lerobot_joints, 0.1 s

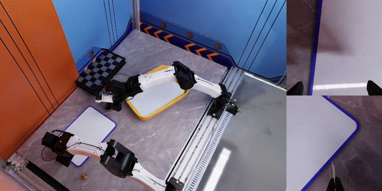R joints 37 145 125 -31 -2 -1, 509 83 49, 50 39 -78, 62 -79 0, 0. L joints 12 133 114 -57 11 3, 504 379 49, 28 -13 -95, 9 -98 16, 87. Camera -39 547 1175, 31 -47 -83, -84 -54 -1
{"right_j1.pos": 37.0, "right_j2.pos": 145.1, "right_j3.pos": 125.1, "right_j4.pos": -31.3, "right_j5.pos": -1.6, "right_j6.pos": -0.7, "right_grip.pos": 0, "left_j1.pos": 11.7, "left_j2.pos": 133.1, "left_j3.pos": 114.2, "left_j4.pos": -57.0, "left_j5.pos": 10.7, "left_j6.pos": 3.5, "left_grip.pos": 95}

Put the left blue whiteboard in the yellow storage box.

{"right_j1.pos": 37.0, "right_j2.pos": 145.1, "right_j3.pos": 125.1, "right_j4.pos": -31.3, "right_j5.pos": -1.6, "right_j6.pos": -0.7, "right_grip.pos": 0, "left_j1.pos": 12.1, "left_j2.pos": 132.5, "left_j3.pos": 114.8, "left_j4.pos": -60.1, "left_j5.pos": 12.6, "left_j6.pos": 4.9, "left_grip.pos": 96}
